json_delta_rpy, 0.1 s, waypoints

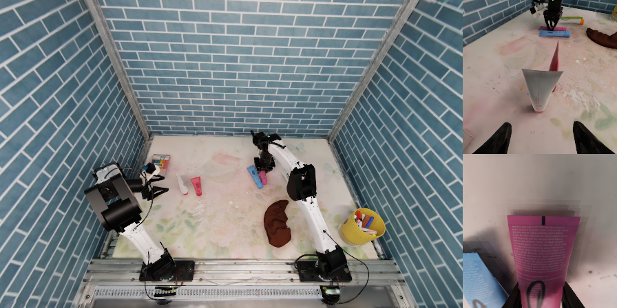R 471 -112 13, -1 -1 -100, 7 -100 1, 36. L 310 356 143, 37 -81 -46, -90 -44 4, 63. Camera -143 85 893, 64 -2 -77, 0 -100 3

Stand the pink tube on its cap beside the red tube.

{"right": {"rotation": {"roll": -0.3, "pitch": 0.0, "yaw": 0.0}, "grip": 0.32}, "left": {"position": {"x": 0.1, "y": 0.6, "z": -0.1}, "rotation": {"roll": -0.5, "pitch": 0.5, "yaw": 0.0}, "grip": 0.67}}
